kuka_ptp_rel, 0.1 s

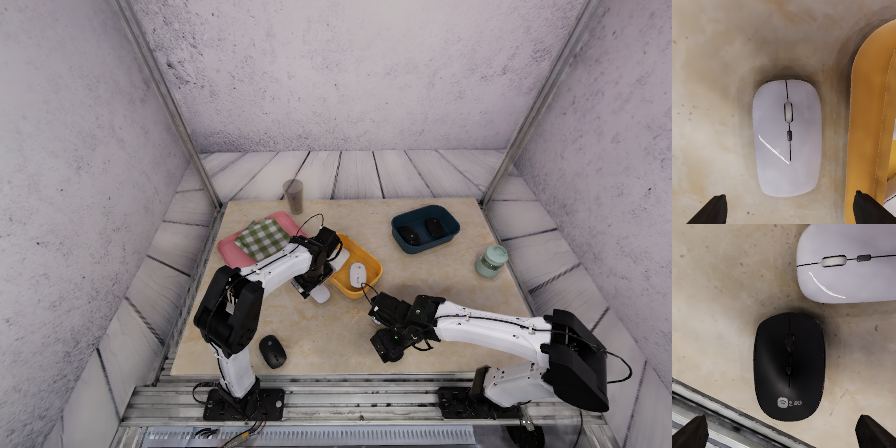R joints 60 81 49 -50 3 28, 140 -92 76, 13 9 -99, 51 -86 -1, 86. L joints -31 104 74 -52 -8 -74, 322 133 80, 20 3 -98, 67 -74 12, 73. Camera -124 63 885, 65 0 -76, -1 -100 -1

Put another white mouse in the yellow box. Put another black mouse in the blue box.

R: PTP_REL {A1 0.18, A2 -0.10, A3 -0.12, A4 0.08, A5 0.08, A6 0.11}
R: GRIP(85.8)
L: GRIP(71.7)
